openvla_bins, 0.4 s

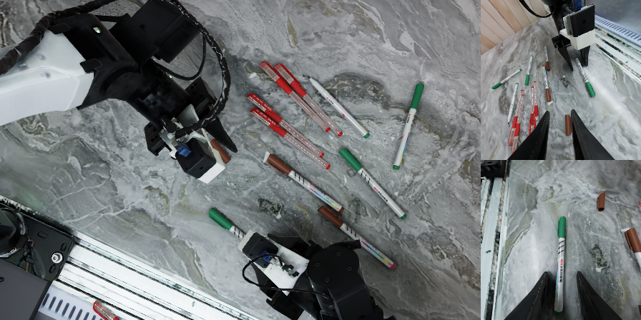R 38 138 720, -57 -32 76, 60 -80 11, 41. L -27 -9 654, 62 57 53, -74 65 17, 29. Camera 746, 0 -14 -99

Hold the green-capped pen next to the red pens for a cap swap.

128 127 127 130 127 129 0 128 128 128 128 128 128 83
